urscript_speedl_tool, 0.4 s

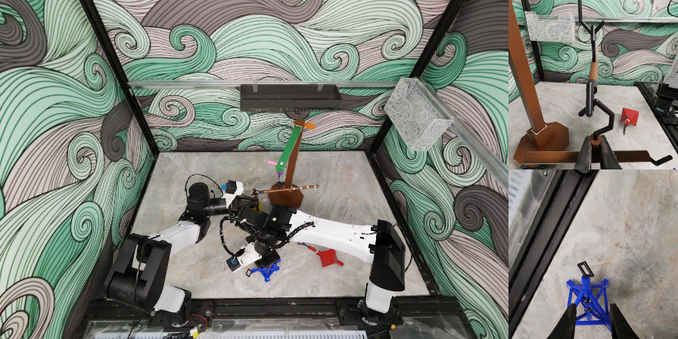R 7 751 261, -25 96 -12, -51 -2 86, 32. L 6 647 416, 99 1 14, 14 0 -99, 10. Camera 876, 0 76 65, 100 -1 0

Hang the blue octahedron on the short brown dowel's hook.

speedl(in_tool([0.001, 0.001, -0.002, 0.00, 0.00, 0.00]), a=5) # right
rq_move(166) # right
speedl(in_tool([0.000, 0.000, 0.000, 0.00, 0.00, 0.00]), a=5) # left
rq_move(255) # left
